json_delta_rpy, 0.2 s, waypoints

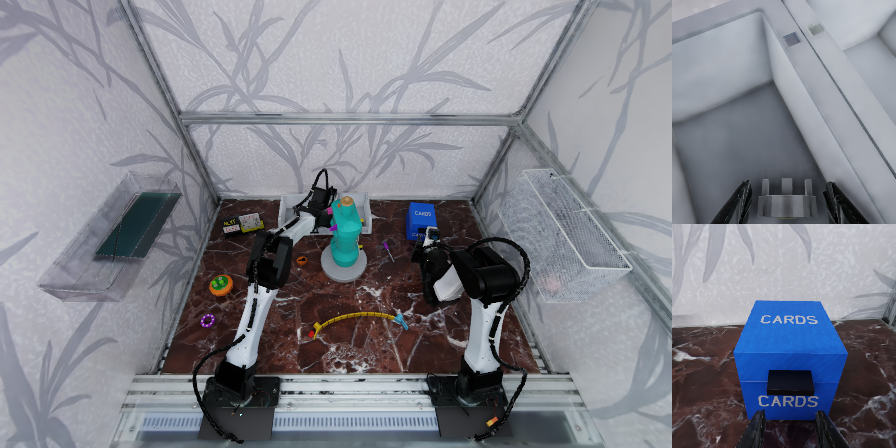R 469 -272 81, 98 -11 -15, -11 -99 0, 30. L 605 75 41, 61 -27 -75, -40 -92 0, 43. Camera -120 57 887, 63 -1 -77, 0 -100 1

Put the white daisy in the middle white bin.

{"right": {"position": {"x": -4.6, "y": 9.2, "z": 8.3}, "rotation": {"roll": 3.1, "pitch": 1.9, "yaw": 5.5}, "grip": 0.33}, "left": {"position": {"x": -7.8, "y": 7.2, "z": 24.4}, "rotation": {"roll": 0.2, "pitch": 0.1, "yaw": -0.6}, "grip": 0.49}}
